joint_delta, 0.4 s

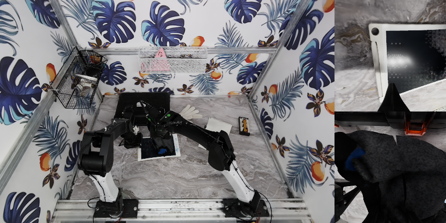R joints 52 135 126 -59 0 46, 339 125 111, 22 29 -93, 13 -96 -27, 32. L joints -6 103 63 -47 17 -12, 314 227 41, 1 -29 -96, 10 -95 29, 0. Camera -121 60 897, 63 0 -77, 0 -100 -1

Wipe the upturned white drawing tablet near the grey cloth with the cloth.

R499515506516498499468 L502518481543499497500
